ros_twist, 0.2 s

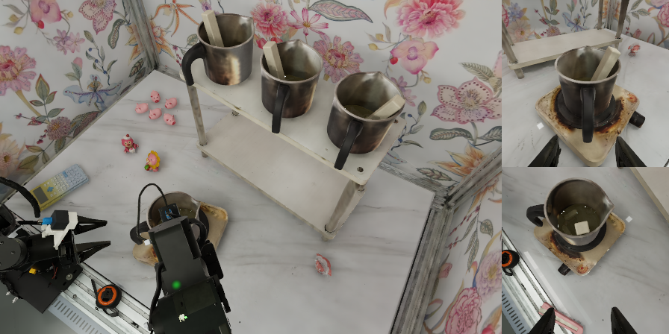R 159 -99 263, 34 45 -83, 80 -60 0, 46. L 118 136 168, 76 -58 -30, -61 -79 0, 50. Camera 51 -301 880, 47 28 -84, 51 -86 0

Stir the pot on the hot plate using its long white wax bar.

finished: true
